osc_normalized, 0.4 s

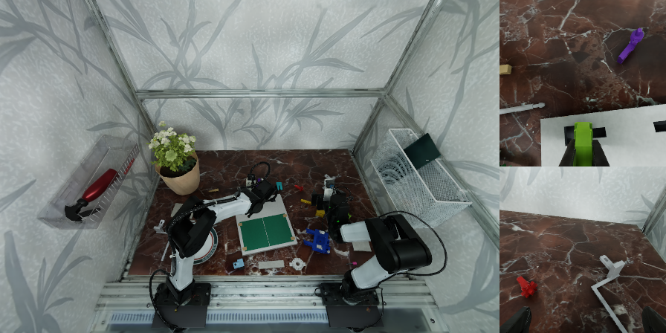R 391 -287 110, 95 -10 -30, -5 -99 16, 94. L 370 66 83, 63 15 -77, 8 -99 -13, 12. Camera -125 54 902, 64 0 -77, 0 -100 -1

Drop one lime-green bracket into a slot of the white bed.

[0.000, 0.000, 0.000, 0.000, 0.000, 0.000, -1.00, -0.017, -0.024, -0.106, 0.042, 0.043, -0.062, 1.00]
